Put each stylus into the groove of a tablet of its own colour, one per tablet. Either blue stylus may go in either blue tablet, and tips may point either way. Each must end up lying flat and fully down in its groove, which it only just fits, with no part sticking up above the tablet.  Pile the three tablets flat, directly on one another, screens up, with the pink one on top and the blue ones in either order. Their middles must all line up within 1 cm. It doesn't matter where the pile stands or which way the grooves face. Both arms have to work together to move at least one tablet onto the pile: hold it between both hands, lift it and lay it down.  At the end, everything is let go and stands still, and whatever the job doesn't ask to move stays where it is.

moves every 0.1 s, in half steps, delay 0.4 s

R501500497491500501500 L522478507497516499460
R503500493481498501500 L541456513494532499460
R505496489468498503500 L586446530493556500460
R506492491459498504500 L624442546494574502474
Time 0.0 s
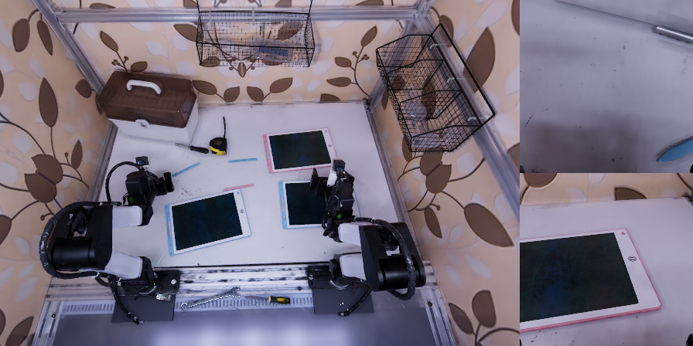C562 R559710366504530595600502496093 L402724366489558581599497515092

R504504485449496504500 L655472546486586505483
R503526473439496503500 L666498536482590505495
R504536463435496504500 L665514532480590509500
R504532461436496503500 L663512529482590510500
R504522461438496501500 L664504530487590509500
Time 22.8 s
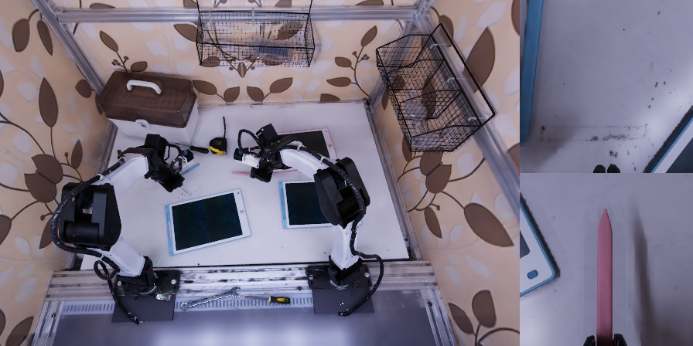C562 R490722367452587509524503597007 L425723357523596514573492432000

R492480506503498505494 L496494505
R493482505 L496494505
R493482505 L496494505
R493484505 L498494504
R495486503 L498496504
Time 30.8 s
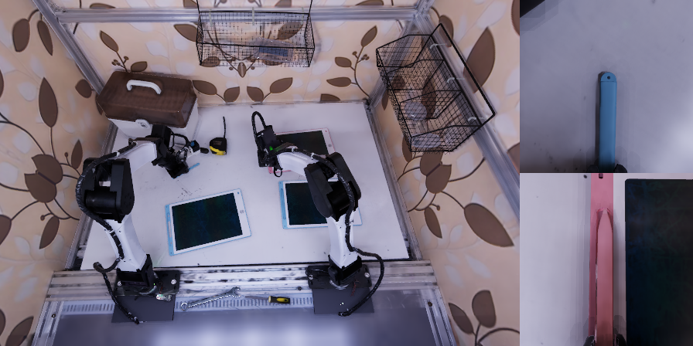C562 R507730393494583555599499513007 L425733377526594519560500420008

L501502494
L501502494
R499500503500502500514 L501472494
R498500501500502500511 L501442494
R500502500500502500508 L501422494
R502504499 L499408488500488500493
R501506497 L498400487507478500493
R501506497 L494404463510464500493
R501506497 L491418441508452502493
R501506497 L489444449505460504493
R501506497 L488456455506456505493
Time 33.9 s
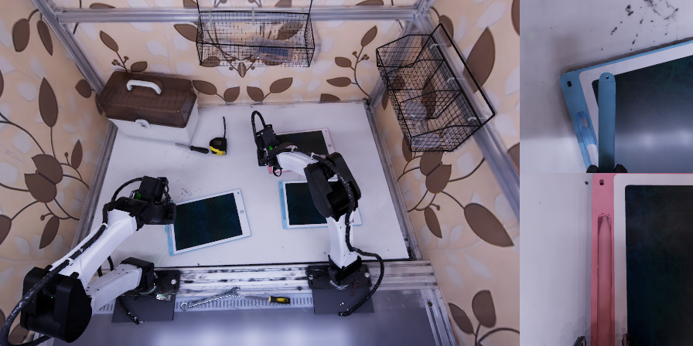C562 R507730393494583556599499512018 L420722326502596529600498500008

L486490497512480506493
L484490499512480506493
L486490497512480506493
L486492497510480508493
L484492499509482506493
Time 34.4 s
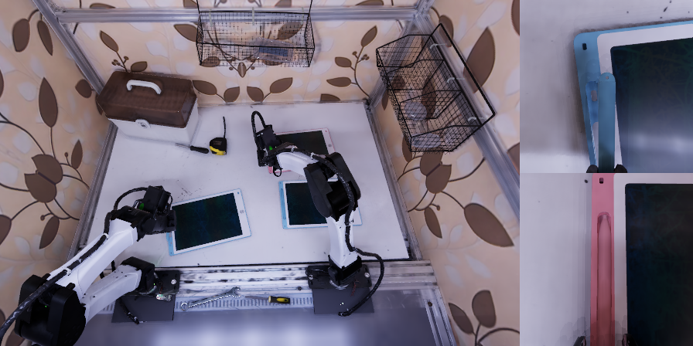C562 R507730393494583555599499512018 L419725321497596528599499514008

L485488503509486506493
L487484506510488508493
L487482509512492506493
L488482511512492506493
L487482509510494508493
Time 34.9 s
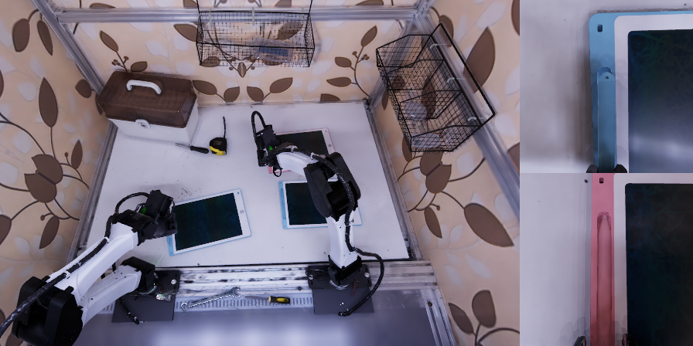C562 R507730393494583555599499512018 L418727318494596527598500521008

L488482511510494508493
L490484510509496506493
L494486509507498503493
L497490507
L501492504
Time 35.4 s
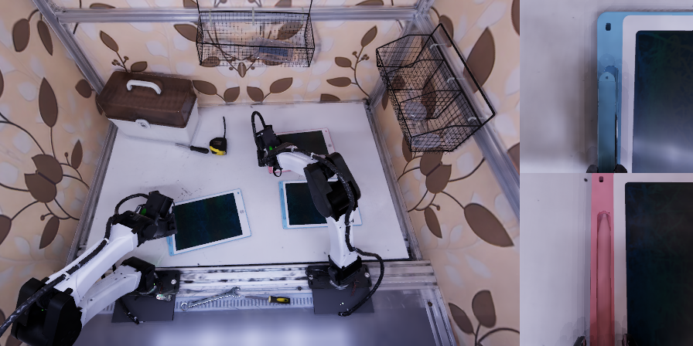C562 R507730393494583555599499512018 L418727318493596529597500524008

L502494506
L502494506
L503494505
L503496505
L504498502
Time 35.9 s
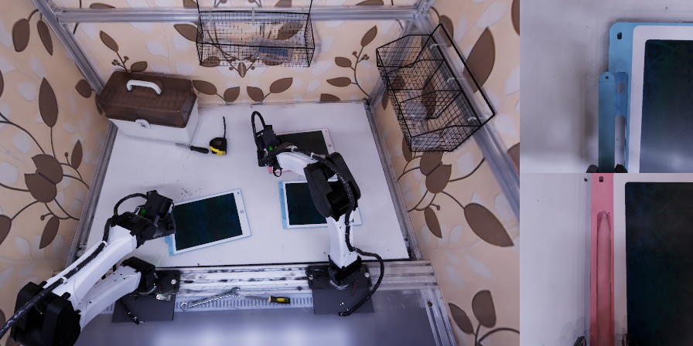C562 R507730393494583555599499512018 L416726318490595531597502525008

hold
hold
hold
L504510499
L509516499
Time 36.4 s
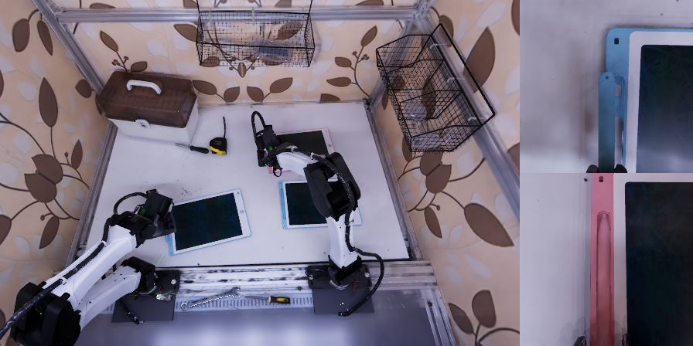C562 R507730393494583555599499512018 L417725319490594532597501525008

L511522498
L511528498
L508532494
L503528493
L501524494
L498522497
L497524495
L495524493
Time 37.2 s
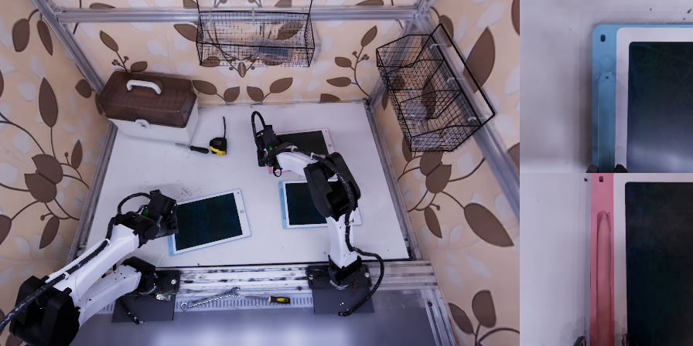C562 R507730393494583555599499512018 L419727319491594532597501524008

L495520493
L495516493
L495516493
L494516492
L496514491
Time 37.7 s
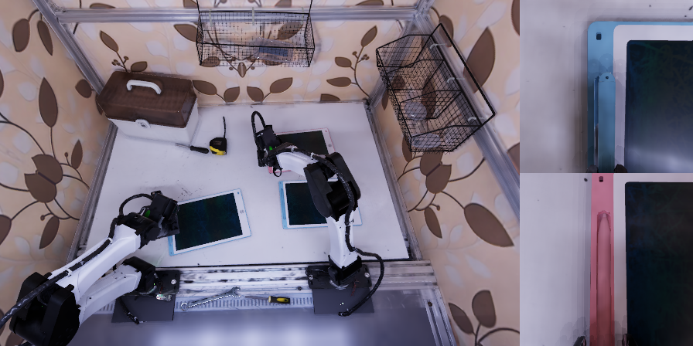C562 R507730393494583555599499512018 L419729320492594532597500525008

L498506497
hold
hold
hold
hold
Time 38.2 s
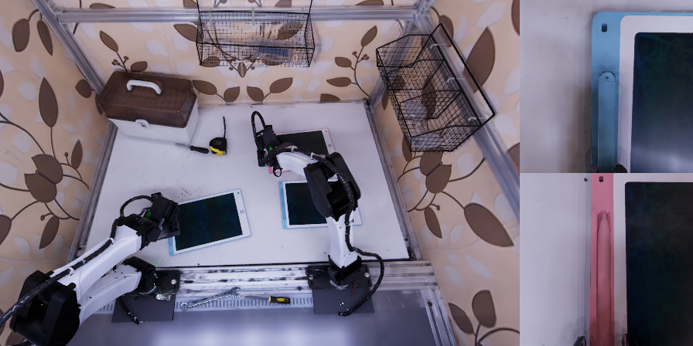C562 R507730393494583555599499512018 L419731319491594531597501525008

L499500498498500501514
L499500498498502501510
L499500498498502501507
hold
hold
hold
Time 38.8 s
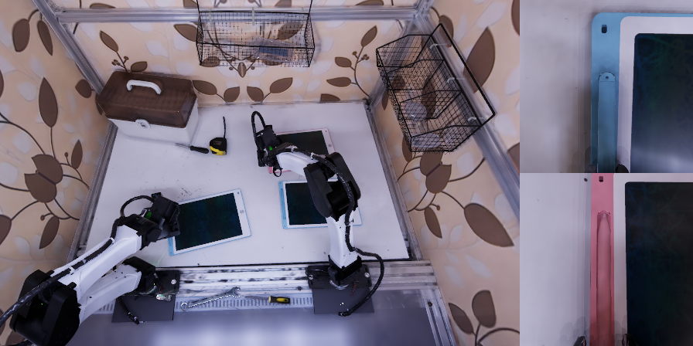C562 R507730393494583555599499512018 L419731319491594532597501525009

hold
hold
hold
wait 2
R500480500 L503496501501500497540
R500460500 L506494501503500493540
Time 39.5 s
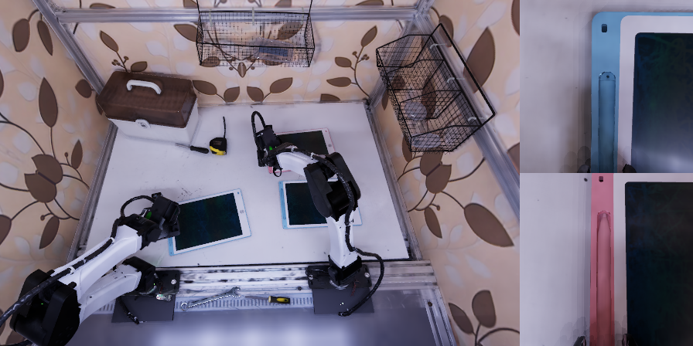C562 R507730393494583555599499512018 L419731319490594532597501525017

R491436484499496503540 L508490504502502489540
R480408478503494508540 L512486504504502485536
R456384447506490515540 L514486503503502483527
R434374419509486520536 L517486503504504481510
R422404386506486523526 L518486505502504479500
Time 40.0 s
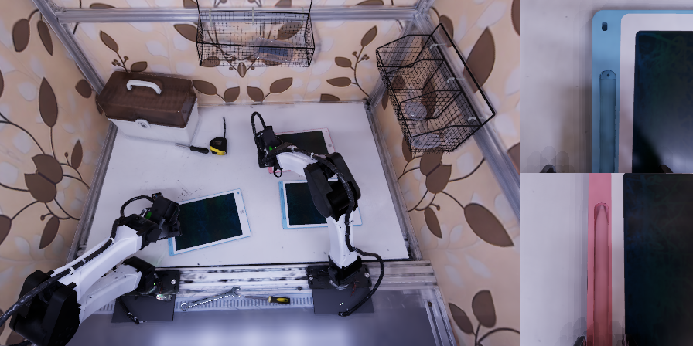C562 R508731392495584554599498512018 L419731319490594531597502524056

R424444368500486522508 L518486505502504479500
R429476365496490519500 L519486504502506479500
R431484368498492521500 L521484505505506479500
R427478376500494524500 L521482505505506479500
R424472382504494527500 L521482505505506479500
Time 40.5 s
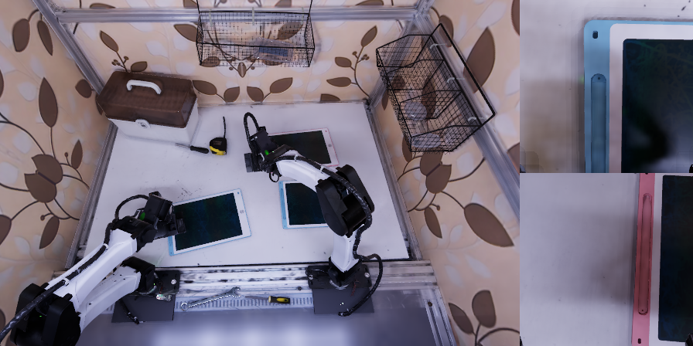C562 R499716377486583554598503521092 L420729319499594534597493524091

R426490396506496530500 L521482505504506478500
R429512401506498530500 L522482507504506478500
R445520427507500527500 L521482505505506479500
R450512452507502527500 L519482506505506482500
R460490488509506523500 L516484506505506487500
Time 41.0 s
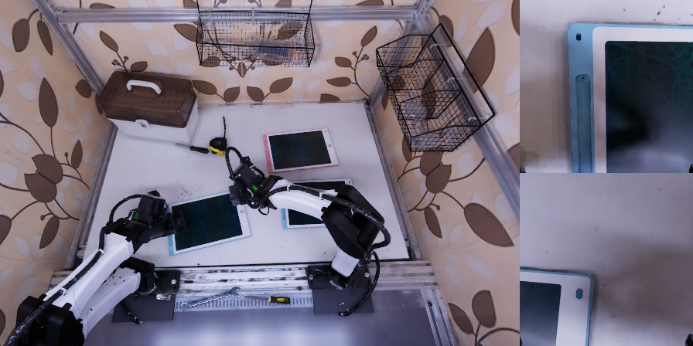C562 R485720348475585546594511532092 L421727320508593536596483522091

R471482508508508519500 L513488505505504489500
R480480514506506513500 L512490506503504491500
R485482510504504509500 L510490508504502492500
R488486508505504507500 L510492508503502493500
R490486507505504507500 L509492506504502495500
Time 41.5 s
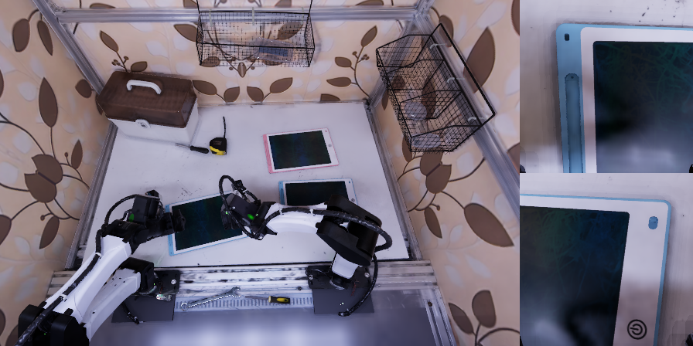C562 R478727333465582545591519536092 L422725320515592537595476520091

R490488507505502507500 L507492507
R492490506 L505492507
R494492502 L503492508
R497496499 L503494508
L500494507
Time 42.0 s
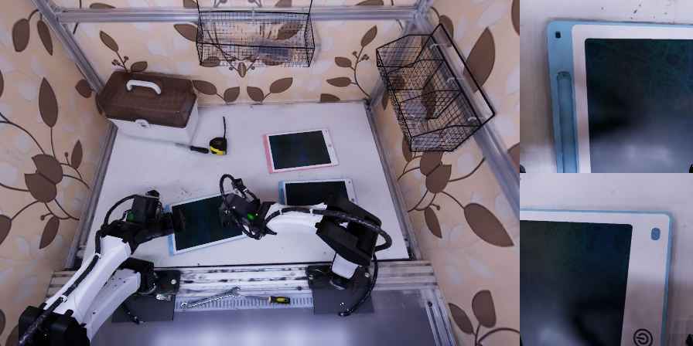C562 R477725334464581547592522534092 L423725320518591537595474519091

L502496506
L499498503
hold
hold
hold
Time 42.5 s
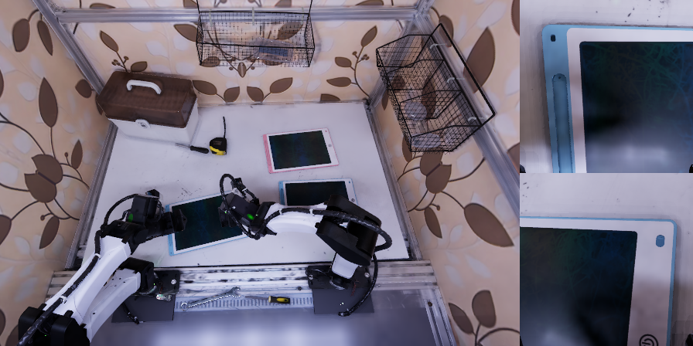C562 R476725334462579548591523534092 L424724320518591538594473519091

R504506495 L503508498
R508512490 L505514497
R509518489 L507520495
R509516489 L504526492
R502512496 L503534486
R497512499 L500538486494496502500
R496512501 L499536488494496502500
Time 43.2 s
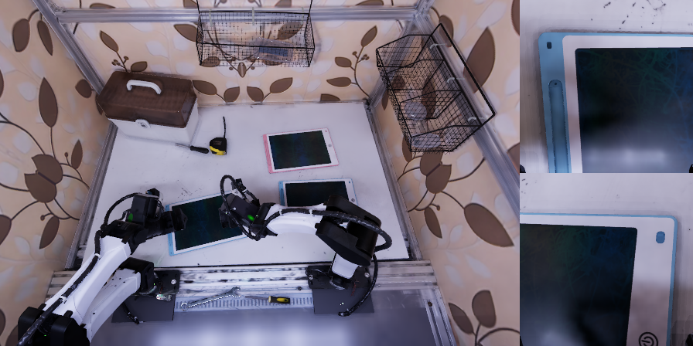C562 R476726333462579548591523534092 L424724322519590540594472518091

R497518499 L499530491494496502500
R501522497 L497528492
R503522498 L496526491
R506518498 L495524489495498503500
R504514499 L495522486495498503500
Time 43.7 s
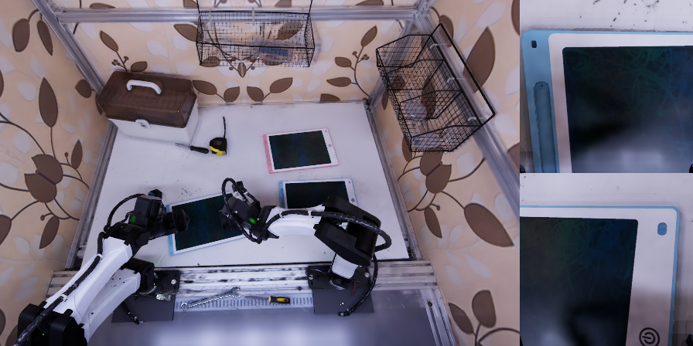C562 R476727333461578548591524535092 L426726322521589541594470517091

R506514498 L494522485495498503500
R506514498 L493524483493498505500
R506514498 L493526483493498505500
R506512498 L494520487493498505500
R504508499 L495510493
